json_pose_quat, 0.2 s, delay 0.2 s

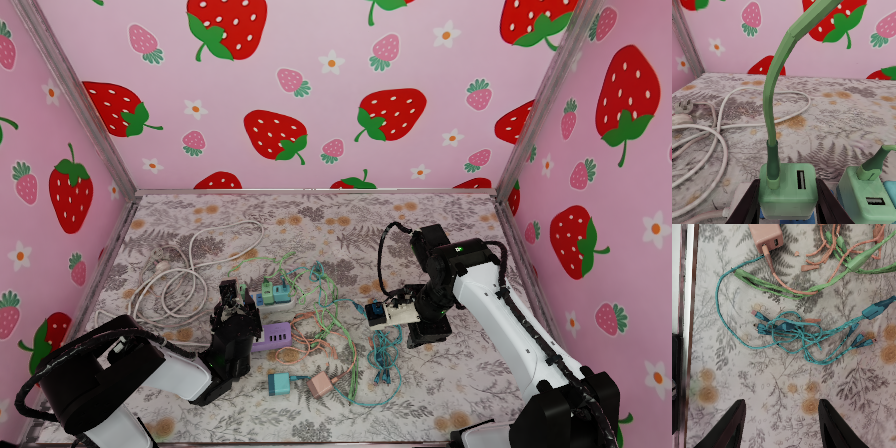R 208 -198 168, -3 26 -96, 99 17 2, 55. L 330 169 95, 96 17 -21, 17 -99 -2, 39. Camera -126 -54 887, 65 0 -76, -1 -100 0
{"right": {"position": [0.208, -0.198, 0.168], "rotation": [0.096, -0.637, -0.759, -0.092], "gripper": 0.055}, "left": {"position": [0.330, 0.169, 0.095], "rotation": [0.061, -0.776, -0.057, -0.625], "gripper": 0.039}}

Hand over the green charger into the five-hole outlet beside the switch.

{"right": {"position": [0.202, -0.200, 0.167], "rotation": [0.102, -0.643, -0.755, -0.082], "gripper": 0.056}, "left": {"gripper": 0.000}}
